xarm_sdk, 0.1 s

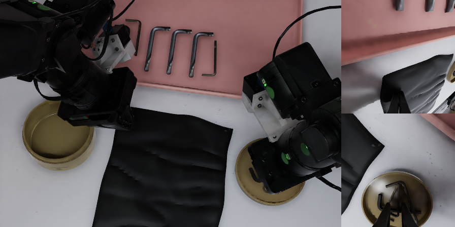R 251 -160 25, 16 13 -98, 42 -91 -5, 13. L 321 42 18, -10 -50 -86, -15 -85 51, 0. Camera 3 1 701, 44 -3 -90, -1 -100 3
right.set_servo_cartesian([251.4, -159.7, 25.0, -177.2, -11.6, 24.3])
right.set_gripper_position(126)
left.set_servo_cartesian([320.9, 42.2, 18.4, 149.4, 0.7, -10.7])
left.set_gripper_position(0)

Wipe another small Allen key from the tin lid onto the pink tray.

right.set_servo_cartesian([254.4, -159.9, 18.9, -177.7, -11.3, 24.2])
right.set_gripper_position(120)
left.set_servo_cartesian([321.0, 44.0, 14.3, 150.5, 0.9, -10.6])
